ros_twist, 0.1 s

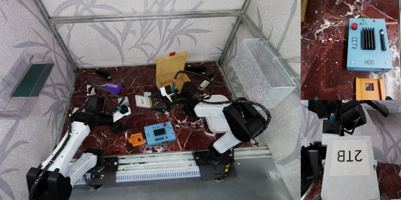R 217 13 244, -11 99 4, 99 11 10, 56. L 164 137 162, 16 -78 -61, -98 -20 0, 66. Camera -199 32 872, 57 -2 -82, -6 -100 -2

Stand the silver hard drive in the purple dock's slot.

right_twist: {linear: {x: 0.000, y: 0.000, z: 0.000}, angular: {x: 0.00, y: 0.00, z: 0.00}}
right_gripper: {position: 0.014}
left_twist: {linear: {x: 0.071, y: -0.004, z: 0.189}, angular: {x: -0.71, y: -0.31, z: -0.05}}
left_gripper: {position: 0.071}
